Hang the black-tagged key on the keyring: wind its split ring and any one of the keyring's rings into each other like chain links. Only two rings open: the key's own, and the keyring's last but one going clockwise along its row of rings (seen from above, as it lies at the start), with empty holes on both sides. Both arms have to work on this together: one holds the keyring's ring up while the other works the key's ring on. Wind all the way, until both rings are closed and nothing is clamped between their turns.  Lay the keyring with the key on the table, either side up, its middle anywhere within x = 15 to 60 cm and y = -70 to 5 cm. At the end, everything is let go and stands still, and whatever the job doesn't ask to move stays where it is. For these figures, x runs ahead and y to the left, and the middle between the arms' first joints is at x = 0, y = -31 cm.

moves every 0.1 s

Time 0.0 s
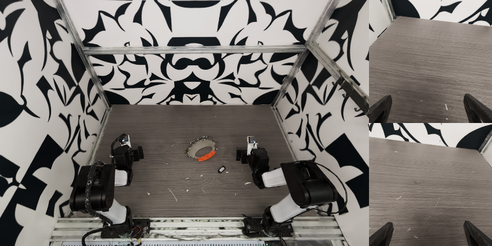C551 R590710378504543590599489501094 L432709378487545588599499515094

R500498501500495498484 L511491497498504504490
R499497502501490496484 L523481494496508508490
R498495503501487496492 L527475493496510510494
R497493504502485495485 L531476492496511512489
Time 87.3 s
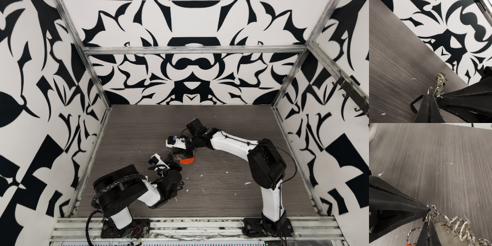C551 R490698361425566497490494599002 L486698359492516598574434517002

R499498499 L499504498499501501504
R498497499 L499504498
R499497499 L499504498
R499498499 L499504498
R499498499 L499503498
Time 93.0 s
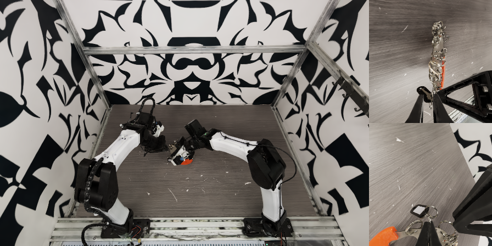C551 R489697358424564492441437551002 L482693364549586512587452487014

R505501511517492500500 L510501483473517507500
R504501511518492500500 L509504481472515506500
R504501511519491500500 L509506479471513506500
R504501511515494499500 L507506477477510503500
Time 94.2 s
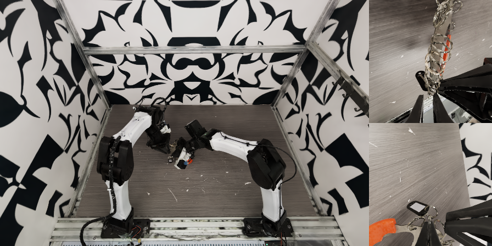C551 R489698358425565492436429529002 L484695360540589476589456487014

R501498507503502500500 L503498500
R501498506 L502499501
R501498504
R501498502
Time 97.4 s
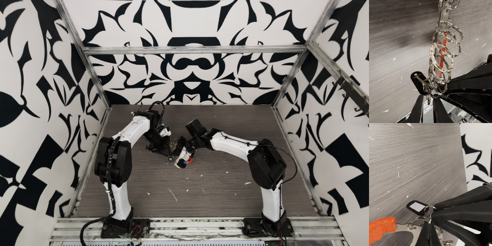C551 R490698360425566495436429528002 L486698359549584476585448489014

L500500498
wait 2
L500500499499500500495
L500500499499500500495
L500500499499500500495
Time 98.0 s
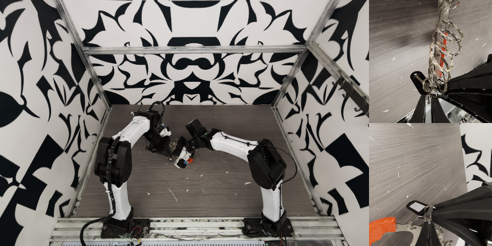C551 R490698360425566495436428528002 L486698358549584476585448489008

L500500499499500500495
L500500499499500500495
hold
hold
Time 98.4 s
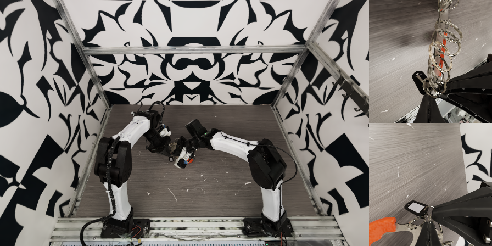C551 R490697360425565495436428528002 L486698358549584476584448489002

hold
L499500499499500500506
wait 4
R500500501497503500500 L499500501505496497500
R500500501495505499500 L499499502510492495500
R499499501493507499500 L500498502515488493500
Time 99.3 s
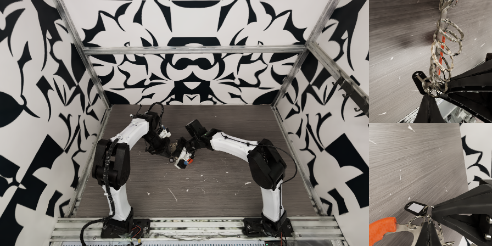C551 R490698358425566493436430531002 L486698357552583481583446490002

R499498504492509500500 L500496506517485492500
R500498507491511499500 L502496510518483492500
R501499508491512499500 L503496513518482491500
R502500509489514498500 L503496514520482492500
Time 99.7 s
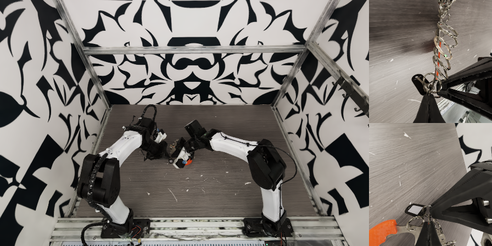C551 R489697357424565492437432539002 L485698355558582498582442493002

R502500510487516498500 L502496514521483493500
R502500510485518498500 L502495515523483494500
R502500510484519498500 L501495516523482496500
R502500511483520497500 L500496517524482497500
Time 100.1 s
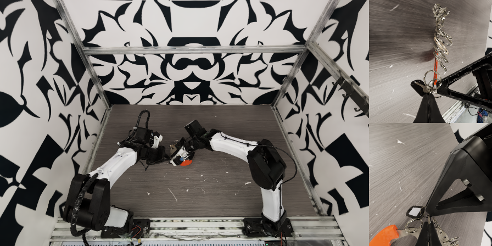C551 R489697357424565491443441557002 L485698354561575524578438495002

R502500511483520497500 L500495518524481497500
R502500511483520497500 L500495519525481496500
R501499512484520498500 L499494520525480496500
R500498512484520498500 L498492520525479496500
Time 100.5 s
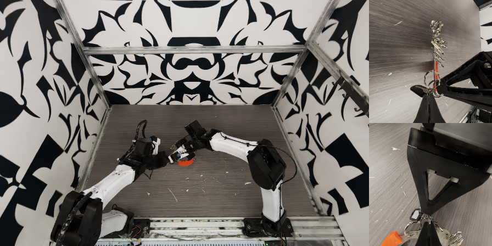C551 R490698357425566491451454574002 L486699354558567546577437494002

R500497512484520499500 L497491520525478496500
R499496511485519500500 L496490520524478496500
R498496510485517501500 L495489519524478496500
R497494510486516501500 L494488519523478496500
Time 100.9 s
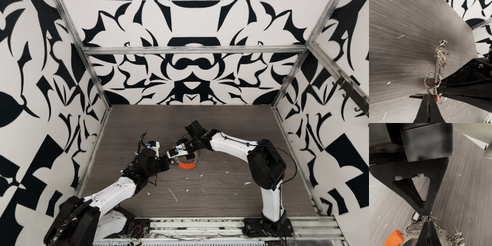C551 R491699357427568493462468587002 L487700355552556565577437494002

R496493509486516502500 L493487517523477496500
R496493508486515502500 L492486516523477497500
R495492507486515502500 L491486516523477497500
R494492506487514503500 L491486515524477496500
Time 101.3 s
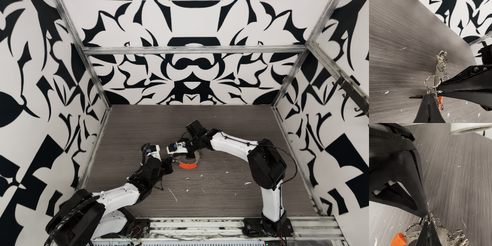C551 R492700359427568495474480595002 L488701356541544580578438494002

R493492505488513503500 L490486513524477496500
R493491504488512504500 L488485511524477496500
R491489503488511504500 L487484509524477496500
R490489502488510505500 L486483508525477496500
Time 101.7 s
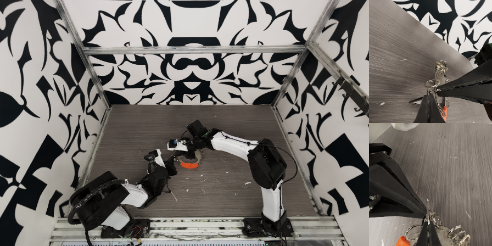C551 R493701360429570497487490599002 L489702358528528592579439494002

R489488500488509505500 L486482507525477496500
R488488498491506506500 L484481505520481497500
R487487497493503507500 L483480503514486496500
R487487497495501507500 L484481503510489497500
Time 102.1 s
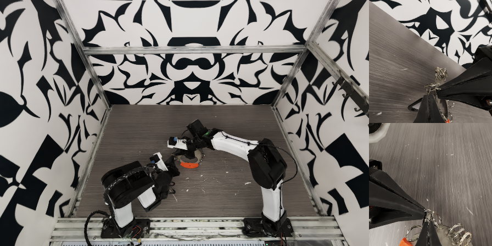C551 R493700361428569498494496600002 L489701358519516597580440495002

R489488497496500506500 L486483503508491496500
R491490496497499505500 L488485502507492496500
R492491496497499504500 L489486502506493496500
R493493495498498503500 L490487501506494496500
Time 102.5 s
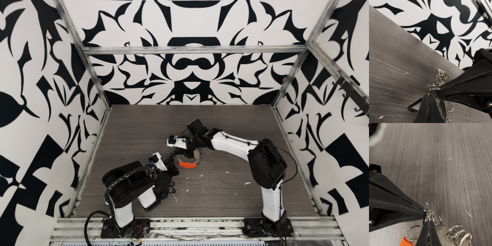C551 R491698361426567498495497600002 L488700359515513598580440496002

R494495495498498502500 L492489501505495496500
R496497496 L495492501504497497500
R498500496 L497494501503498498500
R499501496 L498495501
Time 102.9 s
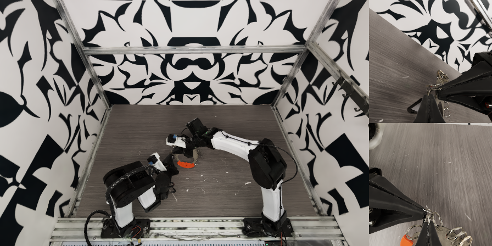C551 R490697361425566498495498600002 L487698359513510599579439496002

R499503496 L499496501
R500503496 L499497501
R500503496 L499497501
R500503496 L500497501
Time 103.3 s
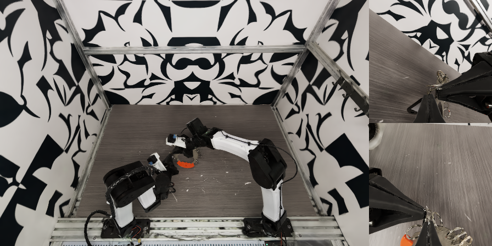C551 R490697361424566498495497600002 L487698359513510599579439496002

R500503496 L500497501
R500503496 L500497501
R500503496 L500497501
R500503496 L500497501
R500503497 L500497500
R500503497 L500497500
R500503497 L500497501
R500503496494504499500 L500497500
R500503496489508499500 L500497500
R501504496484512499500 L500497500
R501504495481514499500 L500497501
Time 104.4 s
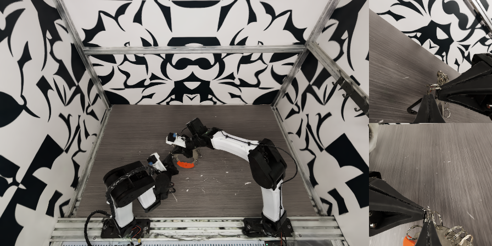C551 R490697361425566498501504600002 L487698359513510599579439496002

R501504494480516499500 L500497501
R501504494479517499500 L500498501
R500504494483513499500 L501498501
R501504494488509499500 L501497501
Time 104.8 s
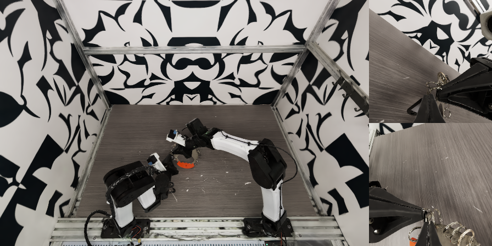C551 R490697361424566498513518598002 L486698359512510599579439496002

R501503494491506499500 L501497501
R501503494493504499500 L501497501
R501503495495503499500 L501497501
R501503495495502499500 L502497501
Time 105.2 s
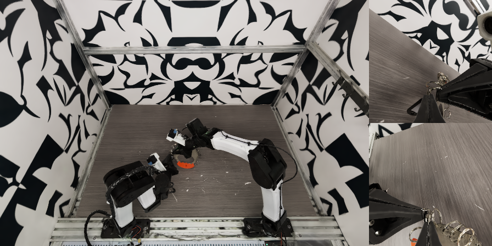C551 R490697361424566498515521597002 L486698359512510599579439496002

R501503494496502499500 L501497501
R501503495496502499500 L501497501
R501503493494503499500 L501497501
R500503492493504499500 L502497501
R500503491492506499500 L501497501
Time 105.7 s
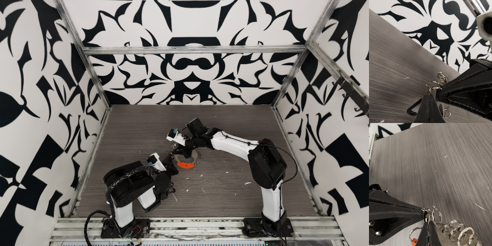C551 R490697361424566498516522596002 L486698359512510599579439496002

R500503490491506499500 L501497501
R500504490492505499500 L502497501
R501503490494504499500 L502497501
R501503490495503499500 L502497501
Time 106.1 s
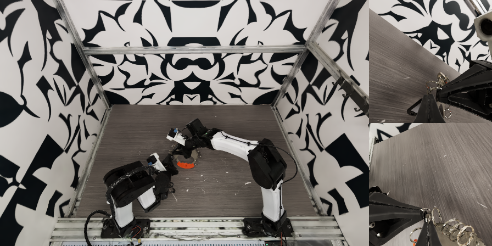C551 R490697361424565498519526595002 L486698359512510599579439497002

R501503490495502499500 L503497501
R501502490496502499500 L503496501
R501502491496502499500 L503496501
R501502491496501499500 L503496501
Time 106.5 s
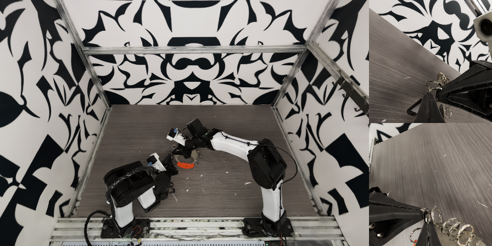C551 R490697361424565498520526594002 L486698358512510599579439497002

R501502490496501499500 L503496501
R501501489496502499500 L503496501
R500501488495503499500 L503496501
R500500487494503499500 L503496501
R500500485494503498500 L503495501
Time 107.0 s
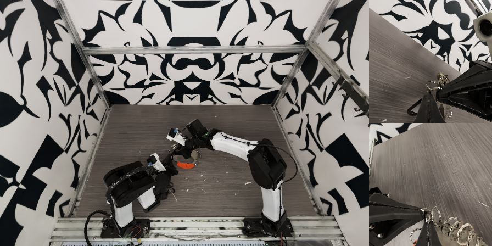C551 R490698361424565498521528594002 L486698358512510599579439497002

R500499484494503498500 L503495501
R499498483494504498500 L503495501
R500498484494503499500 L504495501501501497500
R500498484494502499500 L504494502501501497500
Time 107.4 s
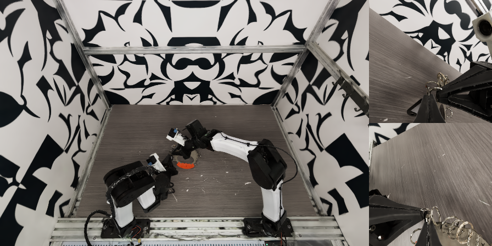C551 R489698361424565499524529593002 L485699358511511599580440497002

R501498484495501499500 L504494502501501497500
R501498484495501499500 L504495502501501497500
R500498484496500499500 L504495502501501497500
R500498484496500499500 L504495502501501497500
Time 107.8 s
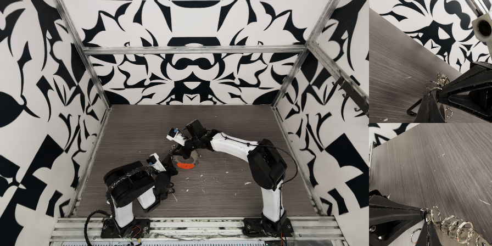C551 R489698361424565499525530592002 L485699358511511599580440497002

R500498484496500499500 L504494502501501497500
R501498484496500499500 L504494502501501497500
R500498483502495499500 L504495502501501497500
R500498483507490499500 L505495502501501497500
R501498482513486500500 L504495502501501497500
R501498481516483500500 L504495502501501497500
R501498481519481500500 L505494502501502497500
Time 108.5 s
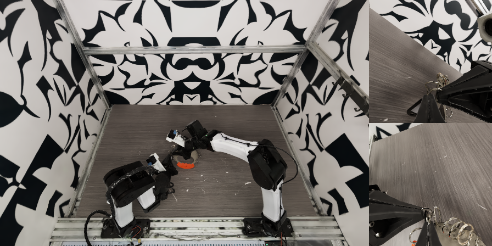C551 R489698360424565499516520597002 L485699358511510599579439497002

R501498480520480500500 L505495502501502498500
R502497485516485500500 L504495501
R502496485509489500500 L505495502501502498500
R502496485505493499500 L505495502
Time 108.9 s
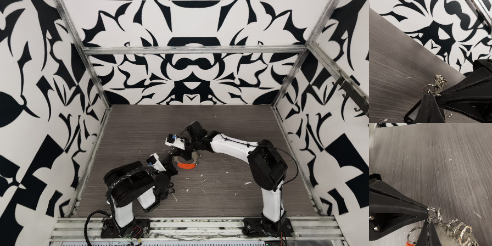C551 R489698359424565499504506600002 L485699358511510599579439497002

R502496485502495499500 L505495502501502498500
R502496485501496499500 L505495502
R502496485500497499500 L505495502501502498500
R502496485500497499500 L505495502501501498500
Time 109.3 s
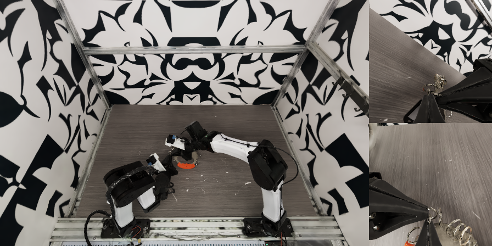C551 R489698359424565499503505600002 L485699358511510599579439497002

R502496485500497499500 L505495502501502498500
R502496485496501499500 L505495502501502498500
R502496485491504499500 L505495502501502498500
R502496485487507499500 L505495502501502498500
R502496485485509499500 L505495502501501498500
R502496485488507499500 L505495502501501498500
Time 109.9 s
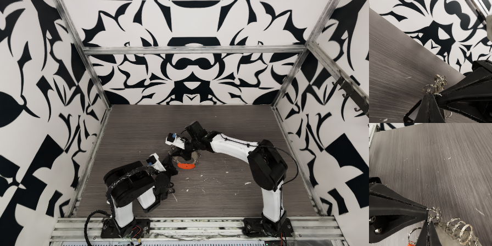C551 R489698359424565499509512599002 L485699358511510599579439497002

R502496485491504499500 L504495502
R502496485495501499500 L504495502
R502496485496500499500 L504495502
R502496485497499499500 L504495502
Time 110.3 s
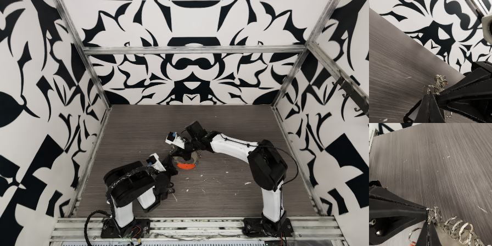C551 R489698359424565499513517598002 L485699358511510599579439497002

R502496485 L504495502
R502496486 L504495502
R502496486 L504495502
R501498491 L503496501501502498500
R501499497 L503498501500502498500
R500500501 L502499501499503498514
R499502505 L500500500498504498506
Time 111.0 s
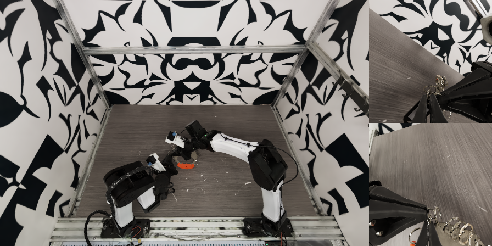C551 R489698359425566498514518597002 L485698358511510599579439497006

R499504504 L500502497496505499500
R500505506 L502502493495507499500
R503505506 L502504490492508500505
R504508507502502498500 L503507488490509502505
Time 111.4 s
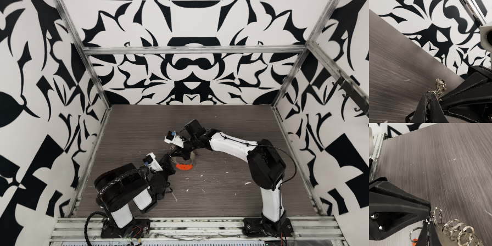C551 R488696357423564493509522597002 L483696358513509599577436496007

R505509509503503497500 L505511488489509503500
R505507513505504498500 L507519487488510506505
R506507517506506498500 L507525486486510508505
R506507519506506498500 L507524485486510508500
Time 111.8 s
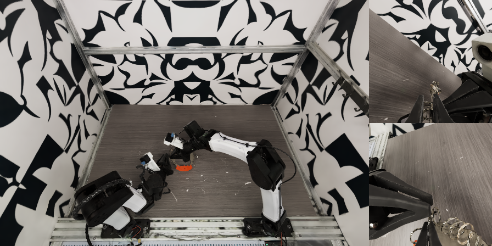C551 R487697354424564488507525597002 L482692356515510598575434495014

R506507518506506498500 L507521485487510506500
R506507519507506498500 L507523487488509506500
R506507519507506498500 L508527489488508507500
R506507519507506498500 L508527491489507507500
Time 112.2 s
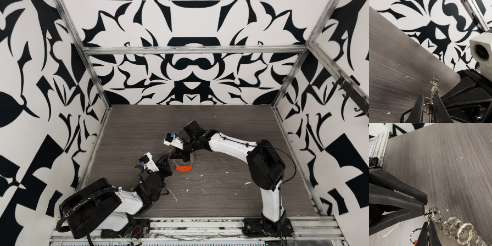C551 R487697354424564488507525596002 L481692354518513598576435495014

R506507519507506498500 L508523491490507506500
R506506519506506498500 L508520492491507505500
R505503518506506498500 L509519492492507505500
R504502514505505498500 L507517493493506504500
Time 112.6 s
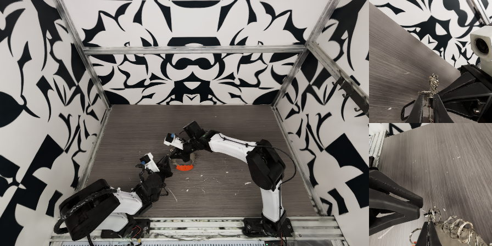C551 R487698356424565492509522597002 L482694354521517596576435495014

R504502511504504499500 L504516495494504505500
R503502507502503499500 L502513496495502504500
R502500504 L501508497497501503500
R500498501 L500504499
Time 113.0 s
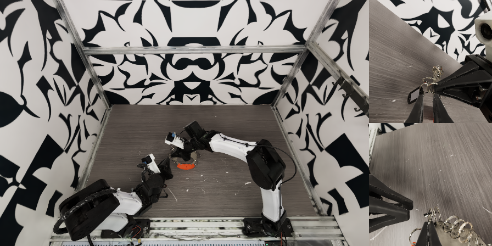C551 R489699358425566496512519597002 L483697352523522595578438496014

R499497499
R499497499
R499497499
R499497499
R499497499
R499497499
R499497499
R499498499
R499498499
R499497499
R499498499
R499498499
R500498499
R500498500
R500498500
R499498499 L485495502500495500510
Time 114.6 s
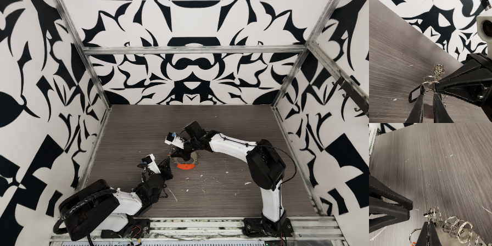C551 R489699358425566496512520597002 L483698352523522595578438496017

R500498499 L470490504500490500510
R500498500 L472493503500491500505
R492502500504496501500 L467500504497489503510
R484506500507493501500 L464508505494488506510
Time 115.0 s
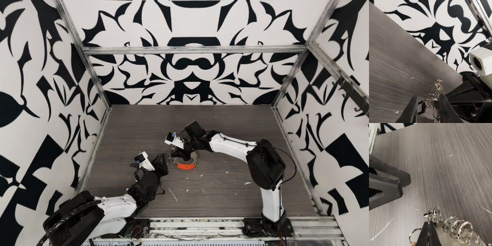C551 R488699359425566496512519598002 L475691354514517598575434501031

R485506501507494501500 L469507504494490505505
R484517502509492500500 L469502506495490504500
R484530501510491499500 L468501509494489505500
R487532502508492498500 L475500508494491504500
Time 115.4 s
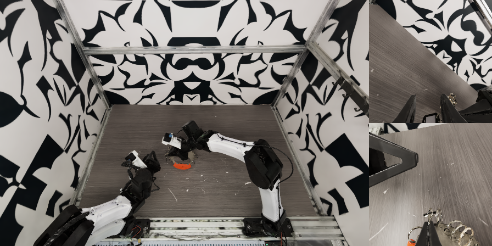C551 R484699359424564496505512599002 L463689357499519598575435513033

R491534502509492498500 L477493511496492503500
R494533503511491499500 L476491513496491503500
R495529504510492499500 L478494512496493502500
R499536502511492499500 L491497507496497502500
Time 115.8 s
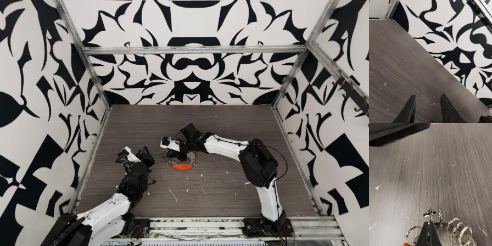C551 R483703360423564496497503600002 L455686360488520597574436522033

R504542501511491498500 L501501502497501502500
R507546500512490497500 L504502501497502501500
R508546500511490497500 L503500502498502501500
R508541500509491497500 L503500502498502501500
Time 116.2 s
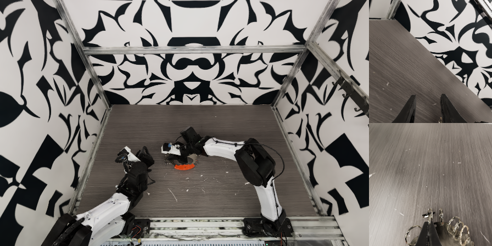C551 R483710359423564496488492599002 L454687360487521597574437524033

R507533500507494498500 L504499502
R507530501505495498500 L504499501
R508530500504496498500 L502499501
R508531500504496497500
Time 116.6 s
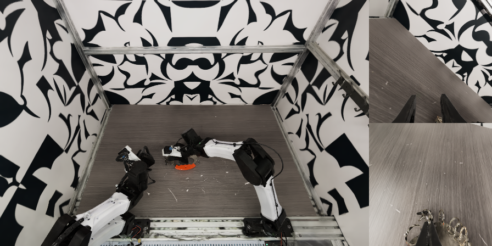C551 R484712359423563497484486598002 L455687361489522597575438523033

R509533499503496497500
R509534499503496497500
R510534499502496497500
R509531498501497497500
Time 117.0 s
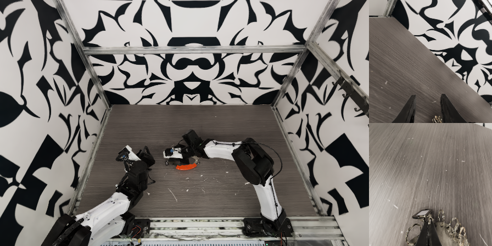C551 R485715360423563497481481596002 L455687361489523597575438523033

R507527498500498497500
R506525497499498497500
R506524497498499497500
R506524497498499496500
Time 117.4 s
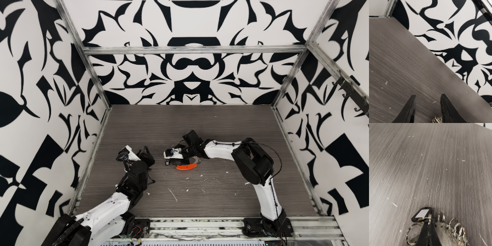C551 R485716360423563497480479596002 L455687361489523597575438523033

R506524497498499496500
R506522497498499497500
R505515497498500498500
R503506499
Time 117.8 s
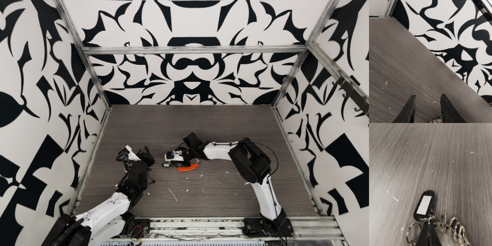C551 R486721359424565496479481596002 L455687361489523597575438523033

hold
hold
R501502499
R501502499
R501502499
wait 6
R501501499500500499514
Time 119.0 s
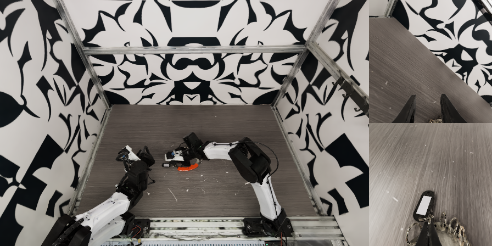C551 R486721359424565496479481596004 L455687361489523597575438523033

R501501499500500499510
R500501500500500499506
R499499501
R499498502
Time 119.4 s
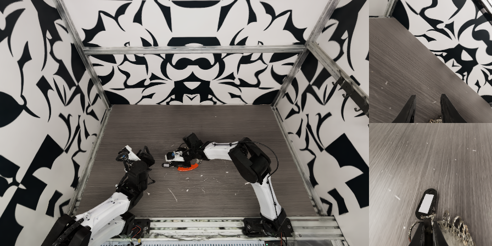C551 R487722359425566495478482596012 L455687361489523597575438523033

R498498502
R498498502
R508489503
R517481504
R525466503501500500521
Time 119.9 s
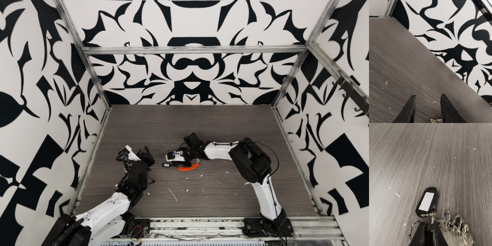C551 R489722359425566495479483596017 L455687361489523597575438523033

R531450502501500501521
R524435500501499502515
R515429496501498503505
R507448493500497503500
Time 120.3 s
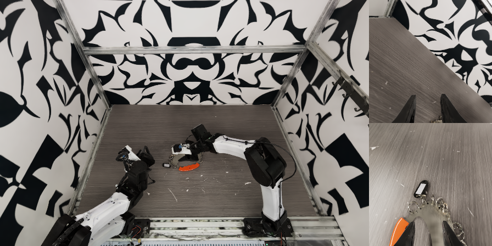C551 R496707362426567498481482596037 L455687361489523597575438523033

R502466493499497503500
R502481493499497502500
R502486495499498502500
R500483497500498503500
